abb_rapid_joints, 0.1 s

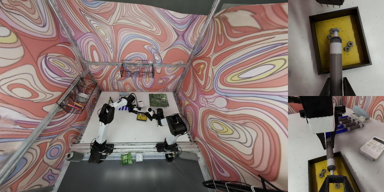R joints 13 96 25 43 -45 -20, 319 -107 87, 45 83 -33, 88 -48 -2, 24. L joints -29 128 100 -54 30 79, 353 1 56, -15 -50 -85, -94 34 -3, 18. Camera -135 -55 921, 66 -3 -75, -2 -100 3
T_ROB_R: MoveAbsJ [13.3,96.3,25.2,43.4,-45.5,-19.8], vmax, fine, tool0;
T_ROB_R: g_MoveTo 23.8;
T_ROB_L: MoveAbsJ [-29.5,127.8,99.6,-53.9,30.4,78.7], vmax, fine, tool0;
T_ROB_L: g_MoveTo 18.5;

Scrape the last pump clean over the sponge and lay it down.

T_ROB_R: MoveAbsJ [18.2,97.7,25.3,47.4,-40.7,-15.4], vmax, fine, tool0;
T_ROB_R: g_MoveTo 0.0;
T_ROB_L: MoveAbsJ [-27.4,135.2,112.1,-68.0,34.2,90.4], vmax, fine, tool0;
T_ROB_L: g_MoveTo 0.0;
